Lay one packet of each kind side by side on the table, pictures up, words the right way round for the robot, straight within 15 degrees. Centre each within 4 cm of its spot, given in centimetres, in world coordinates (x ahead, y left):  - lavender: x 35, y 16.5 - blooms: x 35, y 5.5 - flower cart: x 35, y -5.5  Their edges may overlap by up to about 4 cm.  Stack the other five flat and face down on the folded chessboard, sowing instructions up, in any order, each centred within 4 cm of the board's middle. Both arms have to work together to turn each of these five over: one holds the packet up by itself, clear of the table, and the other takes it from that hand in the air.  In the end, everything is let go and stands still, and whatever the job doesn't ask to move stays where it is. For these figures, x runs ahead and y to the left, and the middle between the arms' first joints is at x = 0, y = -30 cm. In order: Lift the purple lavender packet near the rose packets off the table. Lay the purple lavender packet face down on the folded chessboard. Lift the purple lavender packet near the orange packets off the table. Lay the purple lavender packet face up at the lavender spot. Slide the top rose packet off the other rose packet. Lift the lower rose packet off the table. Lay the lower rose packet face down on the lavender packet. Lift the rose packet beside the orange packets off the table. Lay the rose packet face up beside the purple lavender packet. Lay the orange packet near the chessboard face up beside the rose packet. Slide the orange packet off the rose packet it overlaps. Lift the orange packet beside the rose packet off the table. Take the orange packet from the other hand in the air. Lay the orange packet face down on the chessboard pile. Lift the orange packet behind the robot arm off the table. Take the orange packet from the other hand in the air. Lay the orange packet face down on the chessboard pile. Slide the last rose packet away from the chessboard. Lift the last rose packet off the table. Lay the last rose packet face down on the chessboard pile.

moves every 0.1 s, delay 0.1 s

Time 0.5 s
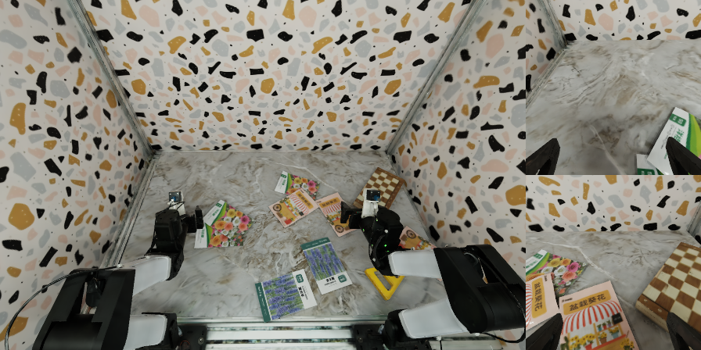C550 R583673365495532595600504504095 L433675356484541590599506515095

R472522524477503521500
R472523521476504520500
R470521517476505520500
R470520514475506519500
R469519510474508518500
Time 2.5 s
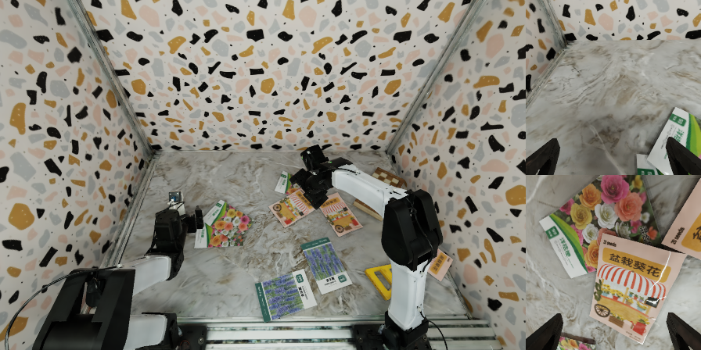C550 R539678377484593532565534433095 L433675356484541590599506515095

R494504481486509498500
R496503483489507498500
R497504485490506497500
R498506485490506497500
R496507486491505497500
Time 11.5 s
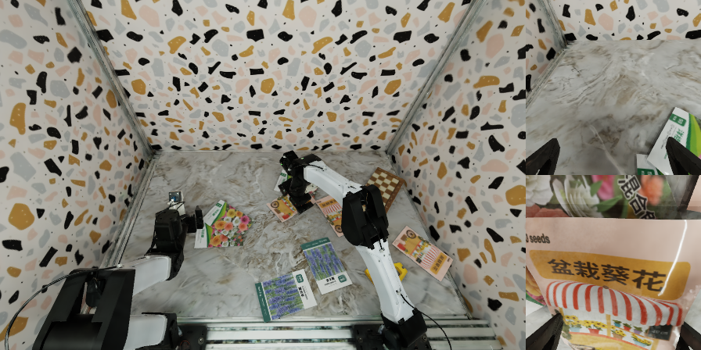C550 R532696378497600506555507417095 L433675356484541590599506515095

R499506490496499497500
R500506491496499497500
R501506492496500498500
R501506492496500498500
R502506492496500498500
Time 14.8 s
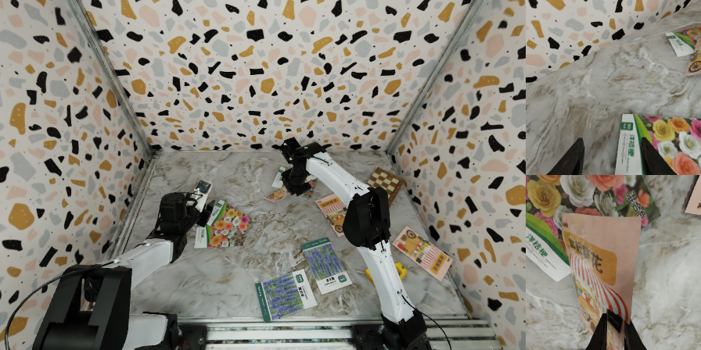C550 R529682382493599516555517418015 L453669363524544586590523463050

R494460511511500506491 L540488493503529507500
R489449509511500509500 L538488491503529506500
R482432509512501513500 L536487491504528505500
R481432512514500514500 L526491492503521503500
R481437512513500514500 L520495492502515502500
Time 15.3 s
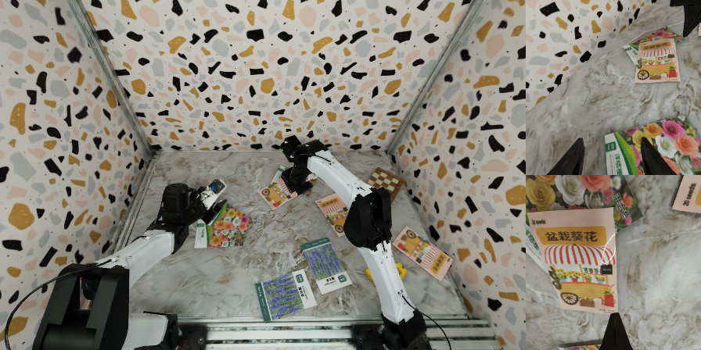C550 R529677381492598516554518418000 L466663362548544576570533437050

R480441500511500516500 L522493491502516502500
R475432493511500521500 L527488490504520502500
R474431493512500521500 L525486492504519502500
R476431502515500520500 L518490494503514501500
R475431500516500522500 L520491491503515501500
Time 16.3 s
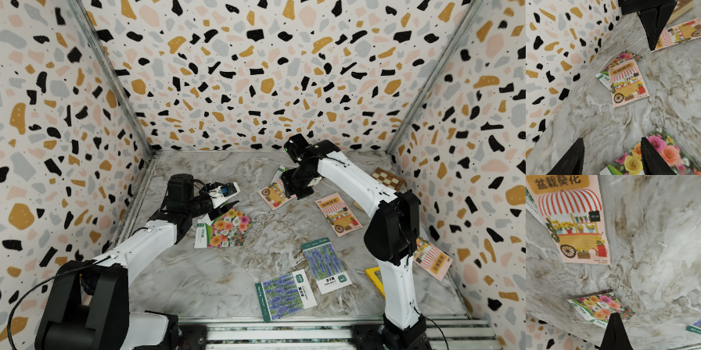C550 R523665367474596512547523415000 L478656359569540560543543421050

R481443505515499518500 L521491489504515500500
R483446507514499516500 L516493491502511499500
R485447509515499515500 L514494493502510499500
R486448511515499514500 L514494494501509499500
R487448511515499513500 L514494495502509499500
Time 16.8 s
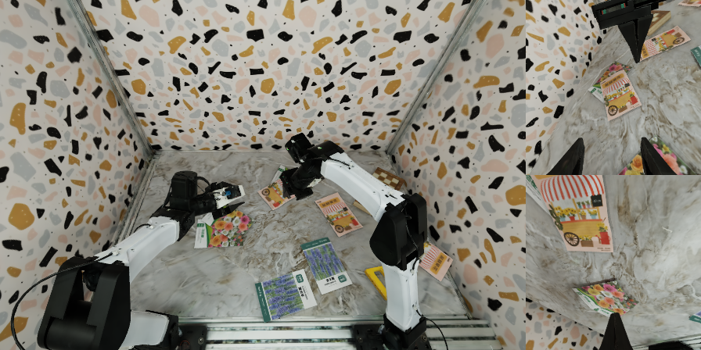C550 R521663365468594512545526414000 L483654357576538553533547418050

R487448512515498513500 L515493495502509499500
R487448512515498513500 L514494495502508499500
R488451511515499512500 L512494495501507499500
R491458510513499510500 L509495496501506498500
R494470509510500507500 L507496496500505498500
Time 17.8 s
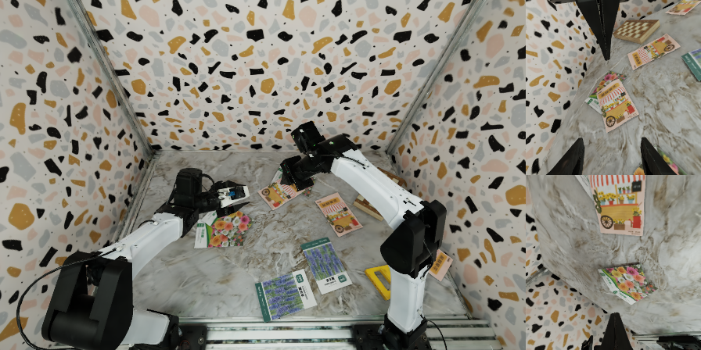C550 R518648368457587525541543420000 L488652357580536547527549417050

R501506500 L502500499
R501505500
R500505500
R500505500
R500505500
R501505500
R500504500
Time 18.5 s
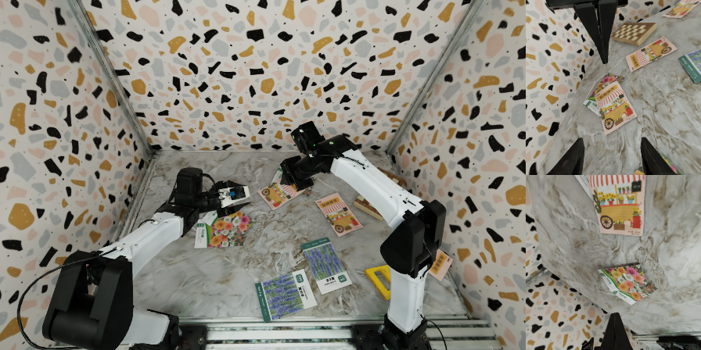C550 R518649368457587525541543420000 L488652356581536546525549416050

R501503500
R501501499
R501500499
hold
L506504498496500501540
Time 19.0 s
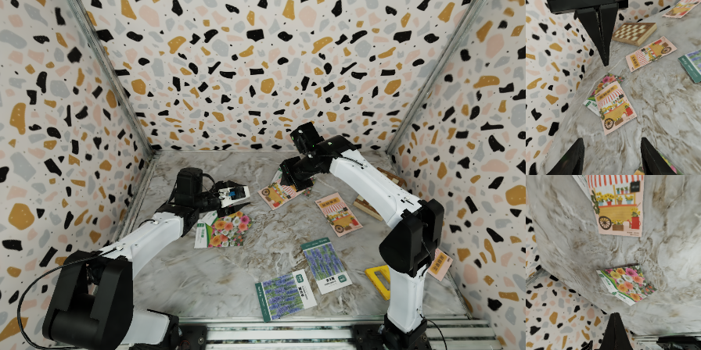C550 R518649368457587524541543419000 L488652356581536545525549416050

L512509496491500501540
L521516493484499503525
L524523490479498505506
L526526487475496507500
L524529484474495508500
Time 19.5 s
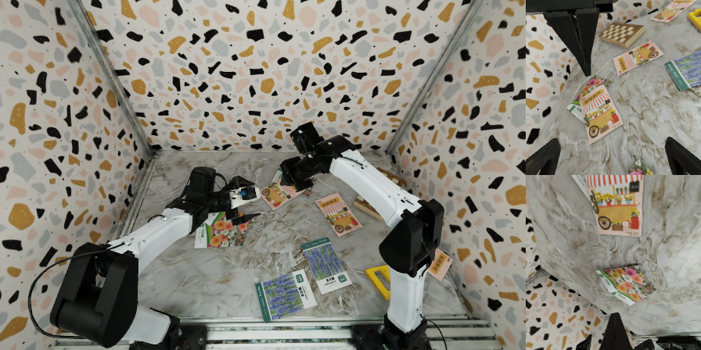C550 R518650368458587524541542419000 L497655353582543537520539410094

L522530481473494510500
L520531479473494512500
L518530476474493514500
L516530474475493516500
L513529470476493517500
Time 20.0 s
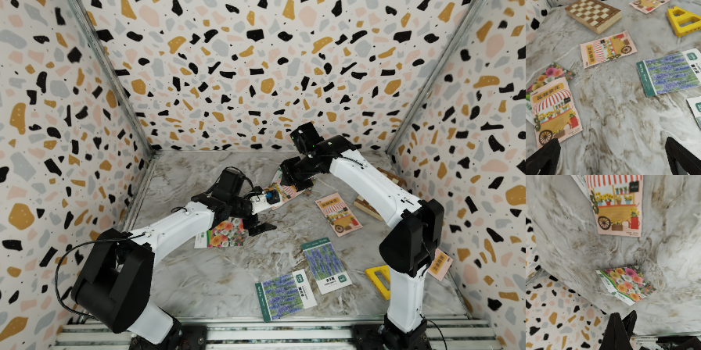C550 R518650368458587524541542419000 L510663344576561521517513402094

L511529469477493519500
L508529466478493521500
L506528464480493522500
L502527462481493523500
L499526461483493525500
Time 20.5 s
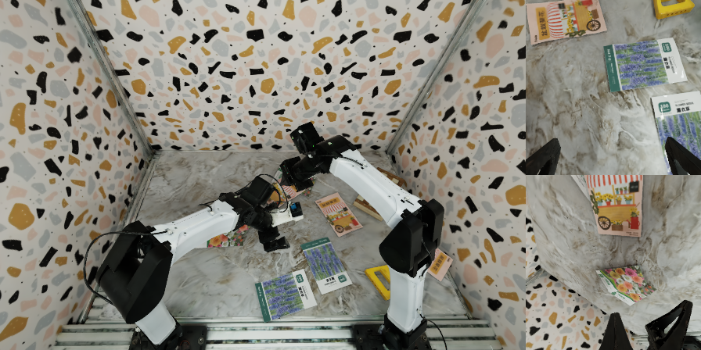C550 R518650368458587524541542419000 L519671331561579505517493402094

L495524461485494526500
L493523460487494527500
L488522459489494528500
L486521461491494528500
L484516473494494523500
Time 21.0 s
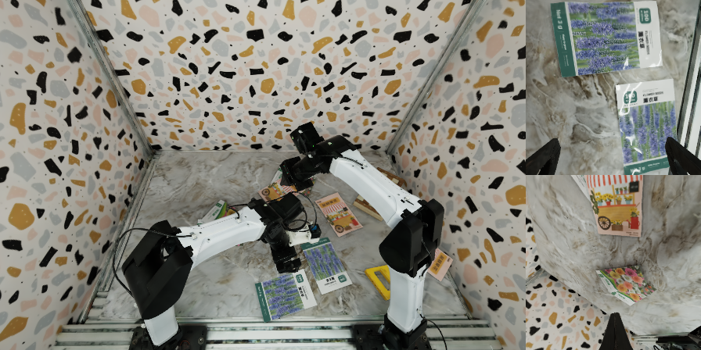C550 R518650368458587524541542419000 L523677314537592491520483404094

L482514479496494521500
L481512482497495519500
L483511483498496518500
L485511483498497516500
L486509489499497513500
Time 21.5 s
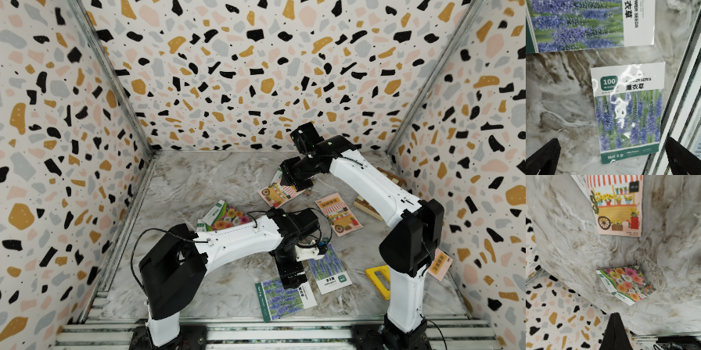C550 R518650368458587524541542419000 L522680305519597488524483404094

L485508492500496512500
L486508494500497511500
L488508493500497510500
L488509493500498510500
L488509493500498510500
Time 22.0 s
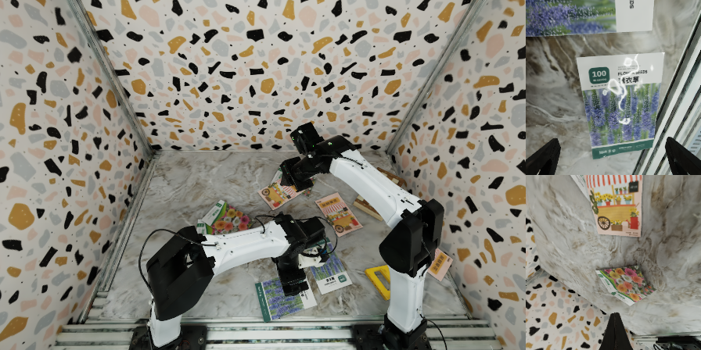C550 R518650368458587524541542419000 L521682301511599487526484405094

L488508495500498510500
L489506497501498508500
L489504499501497507500
L489503500501497506500
L489503500500498505500
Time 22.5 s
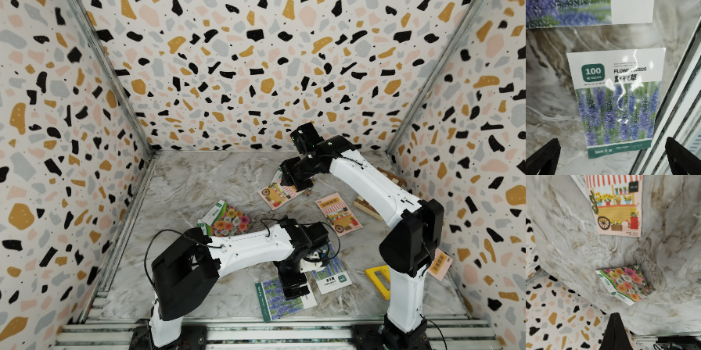C550 R518650368458587524541542419000 L520683300507599487527486405094

L489503500500498505500
L490503500500498505500
L492502500500499504500
L494502500
L497502500
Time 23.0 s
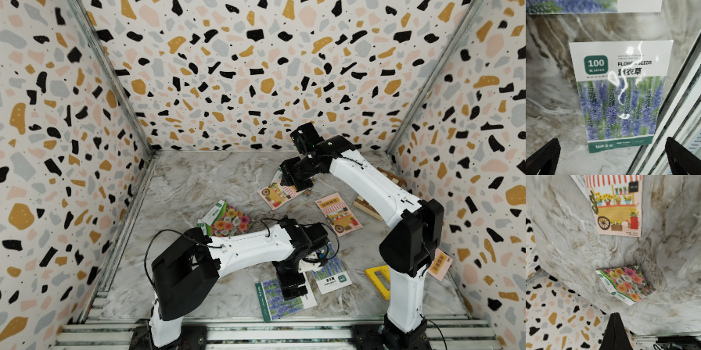C550 R518650368458587524541542419000 L518683300503599488529487405094

L499502500
hold
hold
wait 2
L499510498
L498519497
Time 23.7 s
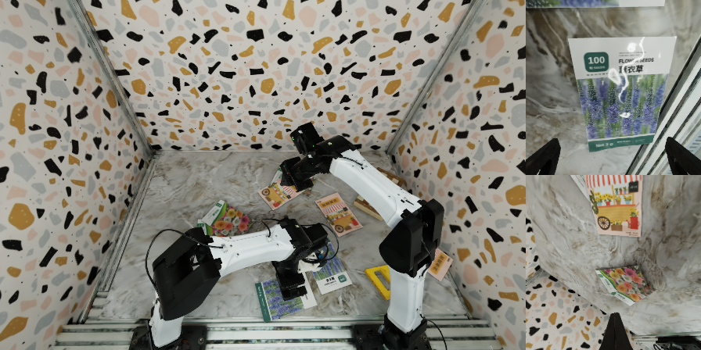C550 R518650368458587524541542419000 L518684299502599488529488405094

L498523496500501499500
L502522499
L506517501501501497500
L508514502501501496500
L507511501501501497500
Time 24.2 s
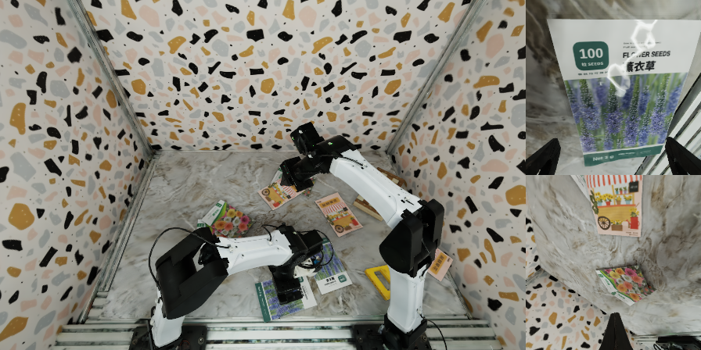C550 R518650368458587524541542419000 L515691298500599486529487405094

L506510501501501497500
L505510501
L504509500
L504509500
L505508500
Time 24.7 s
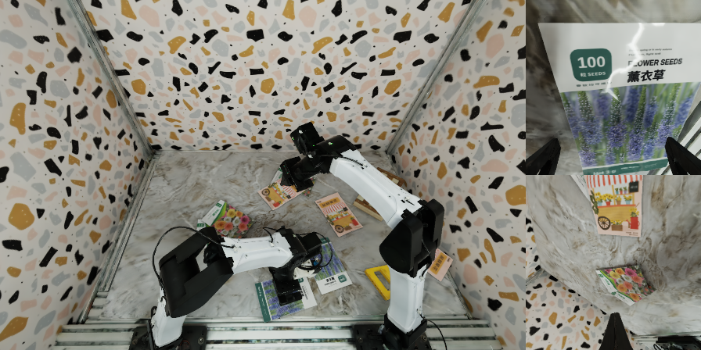C550 R518650368458587524541542419000 L516695298501599487529487405094

L504506500
L504504500
L503504499
L503504499
L503504499
L503504499
L503504499
L502504499
L502504499
L503504499
L502504499
L502503499
L501503499
L501503499
L502503499
L501506499
L502508499
L501508499
L502508499
L502508499
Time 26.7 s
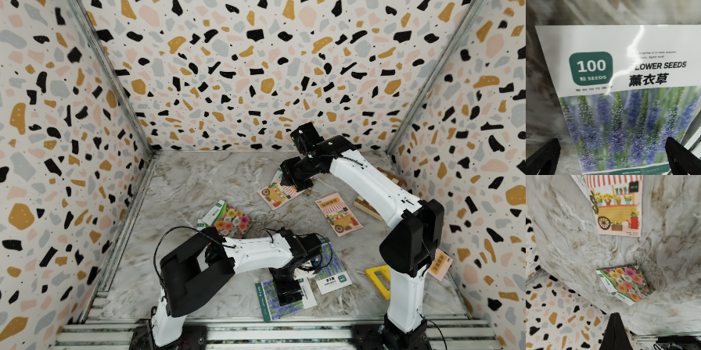C550 R518650368458587524541542419000 L516696299501599488529488405094

L502508499
L502508499
L502508499
L502508499
L502508499
L502508499
L502508499
L502508499
L502508499
L502508499
L502508499
L502508499
L502506497
L502504496
L504504491
L505504487
L506504484
L507503481497500499500
L507502480496501498500
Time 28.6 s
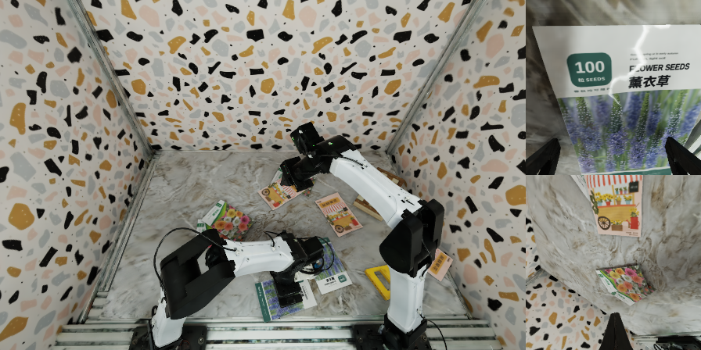C550 R518650368458587524541542419000 L516696298500600492529492405094

L506502479496501498500
L505503479497500499500
L504502481496500499500
L503502482496500499500
L502502485497500500500
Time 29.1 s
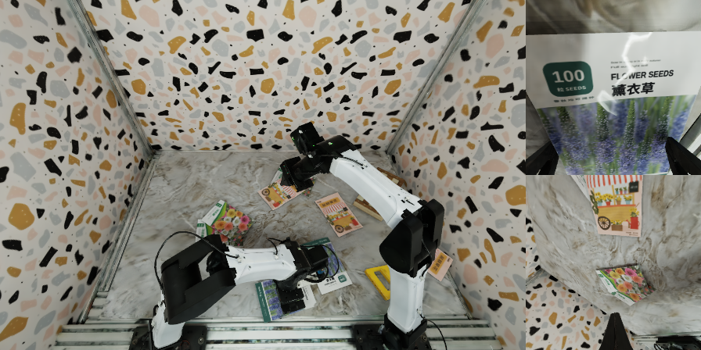C550 R518650368458587524541542419000 L518697295500600496528496404094

L501503487498500500500
L500503488499500501500
L500503490500500501500
L498504492501500501500
L498504493502500502500
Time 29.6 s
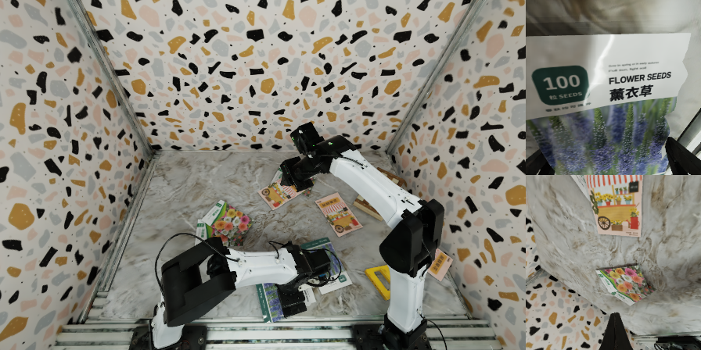C550 R518650368458587524541542419000 L519697294500600497528497404094

L497505494502500502500
L497505495502500502500
L496505496
L496505497
L496504497
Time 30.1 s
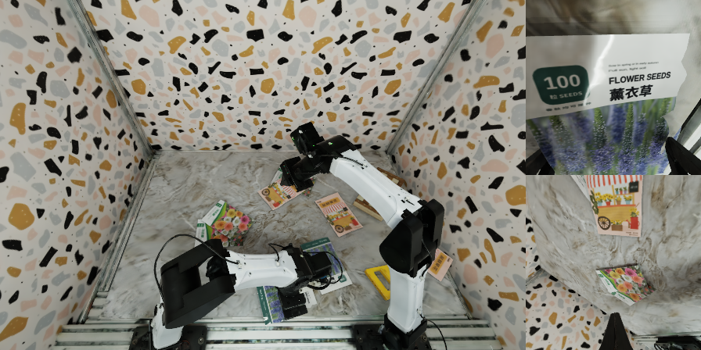C550 R518650368458587524541542419000 L519697293501600498528498404094

L496504497501500503500
L496504497501500503500
L496504497501500503500
L496504497
L496504497
L496504497
L496504497
L496504497
L496504497
L498504497501500503491
L500503496501500503491
L500503496501500503482
L499503495501500503482
L498501496501500503482
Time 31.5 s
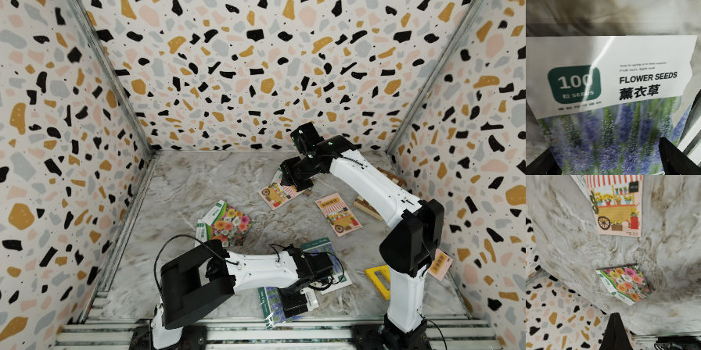C550 R518650368458587524541542419000 L520696292502600498528497404079

L496501496501500504482
L495499496502500504482
L494498496502500505482
L494495495502500505482
L494493495502500505482
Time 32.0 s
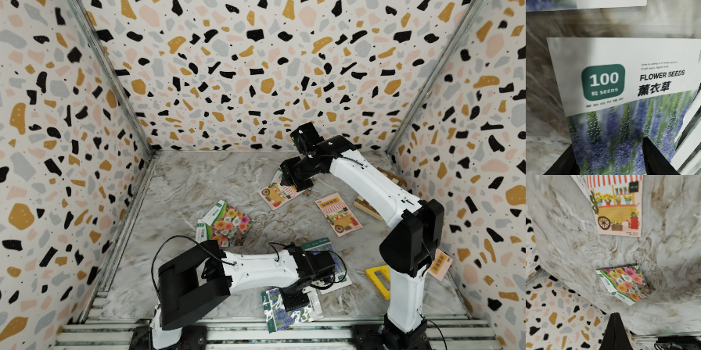C550 R518650368458587524541542419000 L522693292503600497528497404051

L494489494502500505482
L494486492502500505482
L494481491502500505482
L494477491502500505482
L493475491502500505482
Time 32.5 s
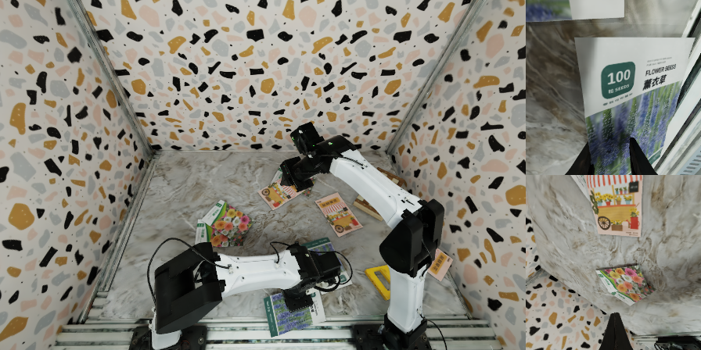C550 R518650368458587524541542419000 L523687290503600497528496404028

L493474492502499505483
L492474495503499504486
L491474497503499505488
L490474501505498505489
L490472503505498505491
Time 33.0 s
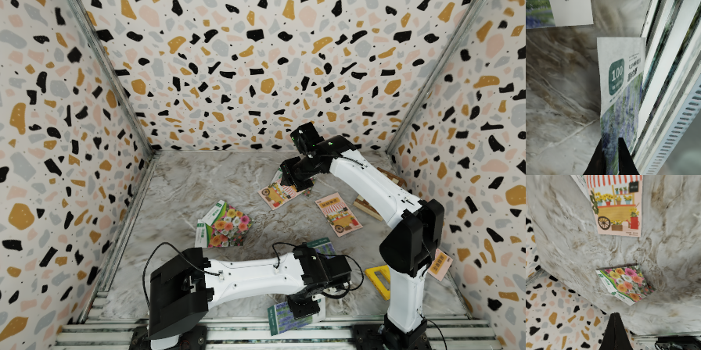C550 R518650368458587524541542419000 L525678284504600494526493404009

R502497498503496500540 L494466511505500498494
R504494496505492499540 L500459517503501491500
R503493496506492499534 L505460515501502488500
R504486495510488500511 L511456519501504482500
R506484493513484499506 L514458520499508479497
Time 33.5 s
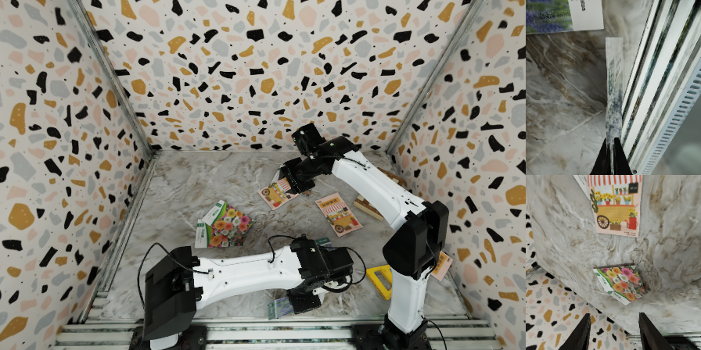C550 R519649366458587524546544423047 L524671287506600497526495403003

R509481490516480499500 L517461525499510475497
R510479491519478499500 L520462530500512472497
R511479491520477498500 L520465531502514471497
R509481491520476498500 L519468530504515471497
R508482491520476498500 L517471531506516471497
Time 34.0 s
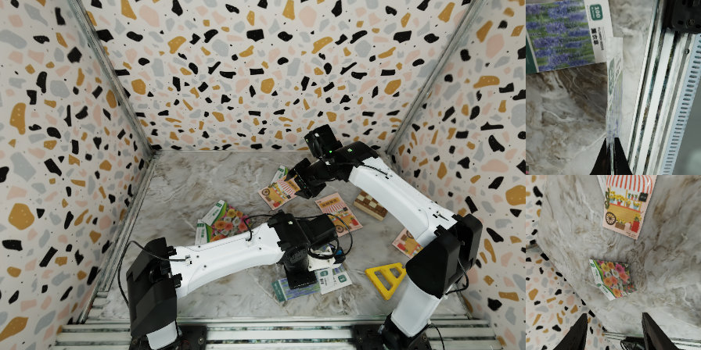C550 R524642360454584530562554443050 L528664298528596493516488402003

R508484490520476497500 L516471533508517471497
R509485489521477497500 L514470535511517471497
R508485489522477497500 L513468536513517470497
R508486489522477496500 L510468536515517471497
R508486490522477496500 L508467536517516471497
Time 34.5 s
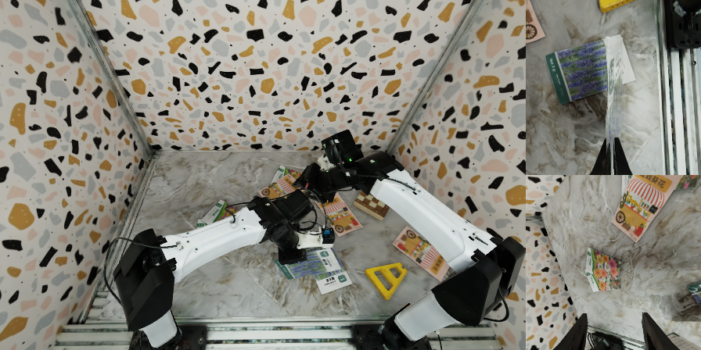C550 R530638353450579535576560474050 L529664312550586492499491400003

R507487490522477496500 L505467536519516472497
R508489489522478496500 L502467536520516472497
R507490488523478495500 L499467536522516473497
R506490488523478495500 L496468535524516473497
R506490489523478495500 L494469533525515475497
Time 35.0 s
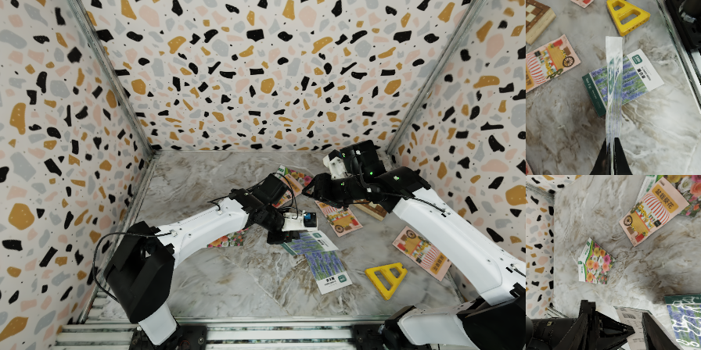C550 R536635346446574541582556507050 L527663327569572496486508401003

R506491490523479494500 L491470533526515476497
R505494489524479494500 L493470528525514478497
R504495488524479494500 L493473523523512481497
R504496489524480493500 L499476512517510486497
R504495490524480493500 L503478505512508489497
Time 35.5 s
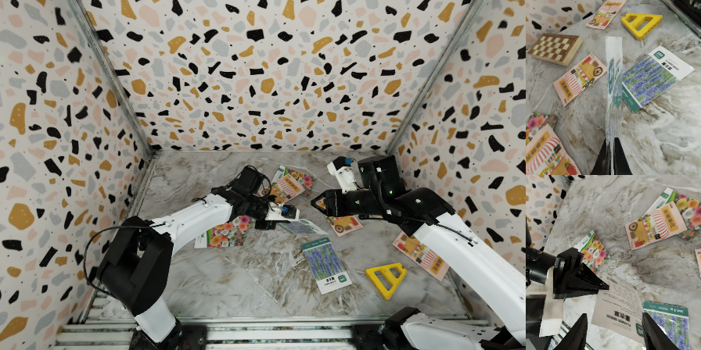C550 R541634338442568546582543539050 L521662339581558502479532408003

R503496490524480493500 L505479502508506492497
R504498490524481493500 L503481502506504493497
R503499490524481492500 L502483502505503494497
R502499490525481492500 L502484502504502495497
R501500491525482492500 L501486502503502496497
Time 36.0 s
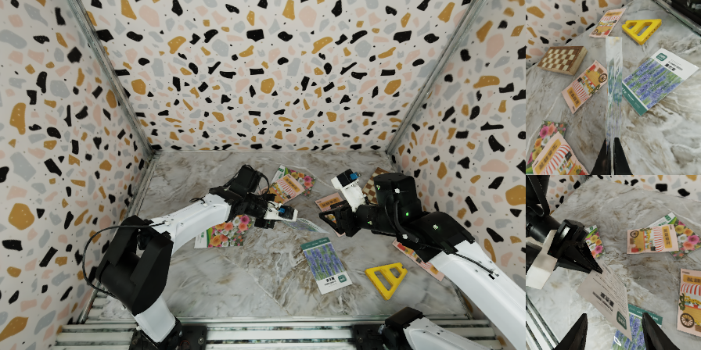C550 R546636331440562550574521564050 L522660340584554501476539411003

R501501492525482491500 L501488501503501497497
R500502493525482491500 L501489502503500498497
R499502494525483491500 L501490502
R498504494525483491500 L500491501
R498504494524484491500 L500493501
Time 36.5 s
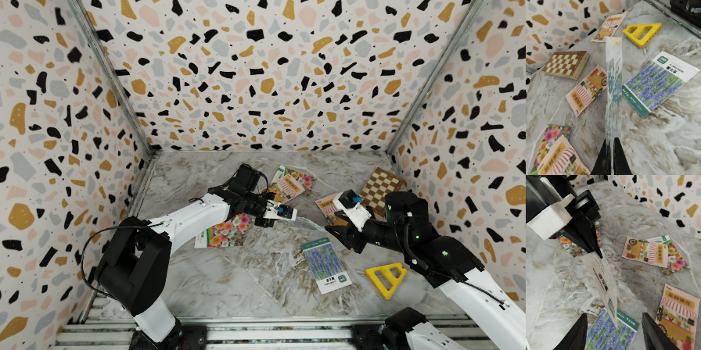C550 R549640326437555555562493578050 L522658340586552501476541412003

R496500498519487494500 L501496501
R495500500517489495500
R494500502515490495500
R495503500515490495500
R495501500513491496500
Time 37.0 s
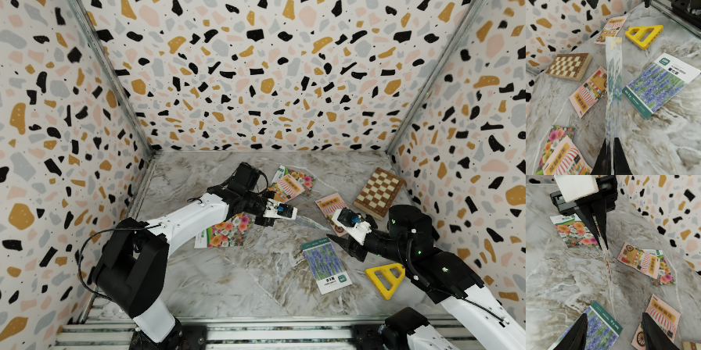C550 R550643324435551557550471582050 L522656340586551502477543413003

R494501501513492497500
R493501502512492497500
R493501502511493497500
R494498503508495499500
R494495503506496500500
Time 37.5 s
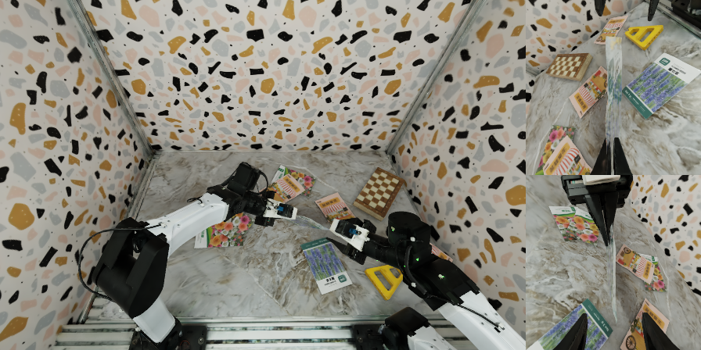C550 R550646323435548559542459581050 L522656341586551502477543413003

R494495503504497501500
R494496502503497501500
R494497502502497501500
R495499501
R496499501
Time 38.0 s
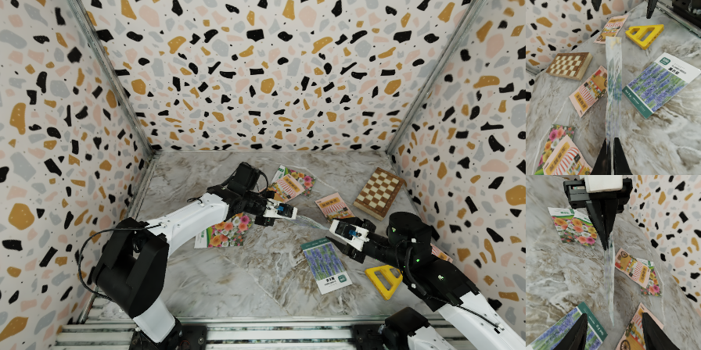C550 R550645324434545560541455579050 L522656341586551502477542412003

R497500500
hold
hold
hold
hold
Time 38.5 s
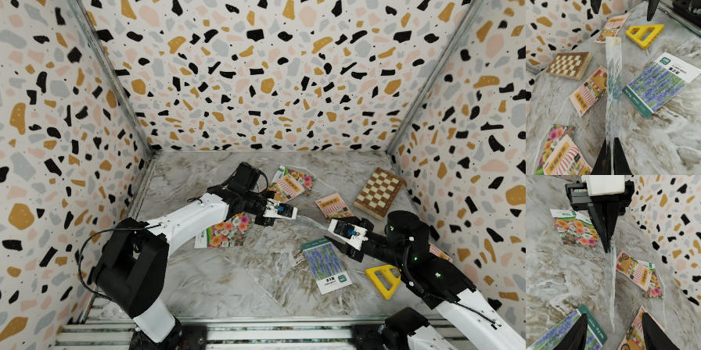C550 R549645324432545559540455580050 L522656341586551502477542412003

hold
R494505505
R488508510
R488509512
R491508514500503500495
R494504514501505501495
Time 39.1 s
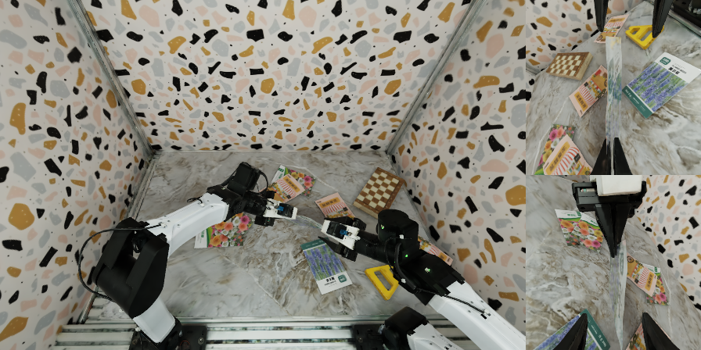C550 R545648326431546555536456582049 L522656341586551502477542412003

R493499513502504502500
R495500513501504501500
R496502512501504501500
R498500509501504501500
R498500508501504501491
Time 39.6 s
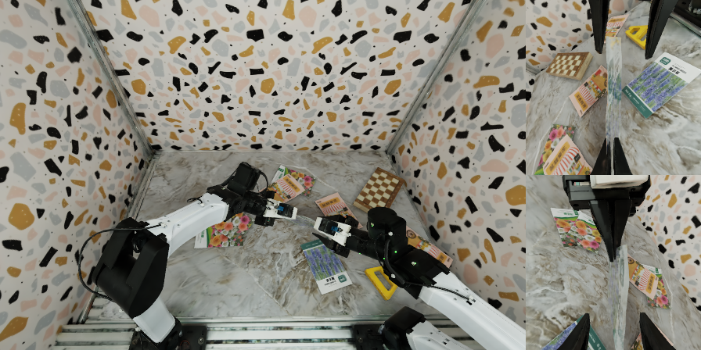C550 R541650329431546556537455581046 L522656341586551502477542412003

R498501509500504501491
R498503509500504501494
R499502508499503501483
R501500506500503501491
R502499504500503501492
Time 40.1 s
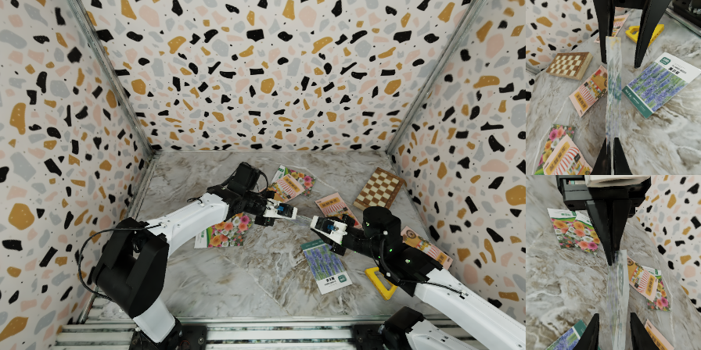C550 R540651330431545557537455581026 L522656341586551502477542412003

R502498504500503501500
R502499503500503500500
R502499503499503500500
R502499503
R501499502
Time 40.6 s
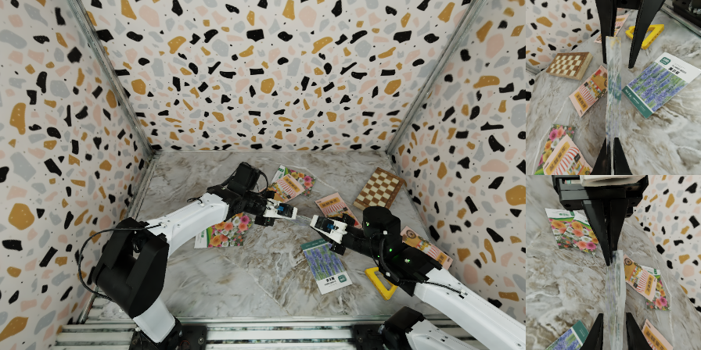C550 R540651331432545558539455580021 L522656341586551502477542412003

R501499502500501500491
R500499501500501500491
R500499501500500500488
R500499500500500500490
R500498500501500500494
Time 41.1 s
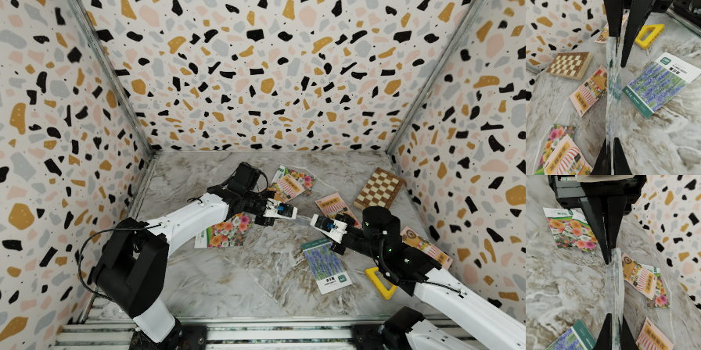C550 R540651331433546558540456580006 L522656341586551503477543412003

hold
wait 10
L499501500499500500537
L499501500499500500537
L500501500499500500523
hold
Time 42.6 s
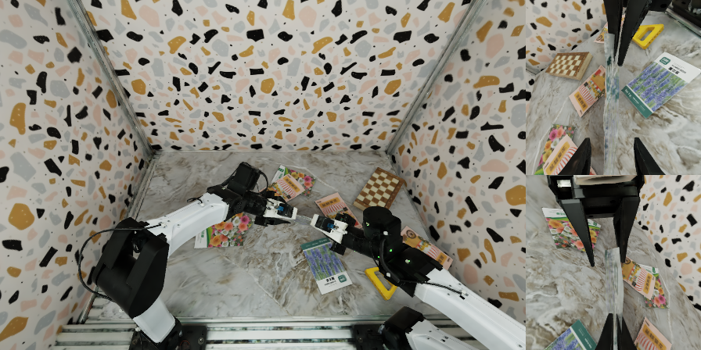C550 R540651331433545559540454580005 L522656341586551502477542412038

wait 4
L494496500
L487492500
L476486500
L468479499
R504500512503502499497 L476478497503502499500
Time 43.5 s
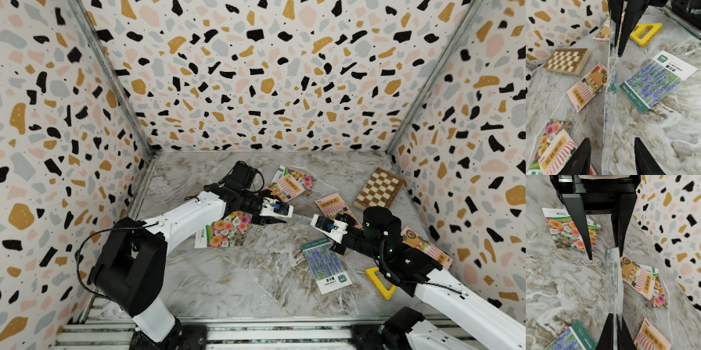C550 R540651331433545559540454580004 L518657341585552502478539410039

R508499522506505497497 L487480494504503498500
R515498533511508495497 L496487493504503498500
R521494540515510494497 L498492493503503499500
R520490538515509494497 L498492494503502499500
R522491538516510493497 L498492494503502499500
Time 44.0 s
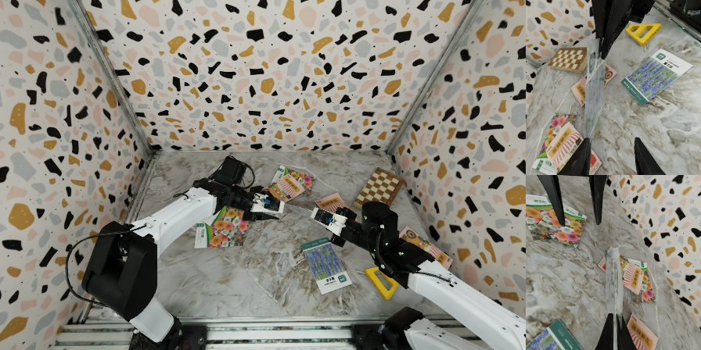C550 R544653340440544567543448574004 L513653342585552502478539411039

R525491538516510492497 L499492496503501499500
R525490536515510492497 L499495497
R528492535515510491497
R530492535515511490497 L500503499
R529492533514510491497 L499504499
